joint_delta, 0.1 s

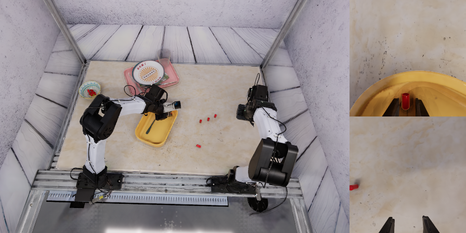R joints -11 80 55 -40 0 -1, 316 -367 121, 41 -8 -91, -18 -98 0, 30. L joints -34 118 71 -12 19 47, 365 1 27, 23 -53 -82, -97 -13 -19, 16. Camera -165 -37 951, 48 1 -87, 3 -100 1

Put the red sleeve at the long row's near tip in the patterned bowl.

R500500500500500500501 L506517510483527492499
